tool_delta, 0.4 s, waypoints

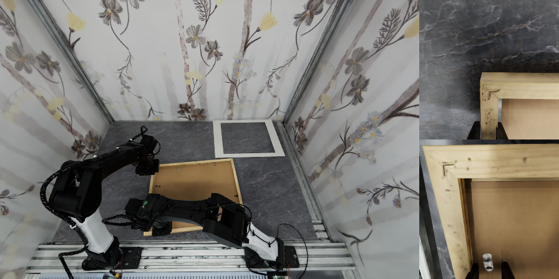R -176 779 169, 2 100 1, -11 -1 99, 17. L -289 774 415, -1 99 13, 99 0 10, 13. Camera 803, 0 77 64, 100 -1 0

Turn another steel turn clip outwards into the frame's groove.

R499498499501499500492 L500500500500500500487
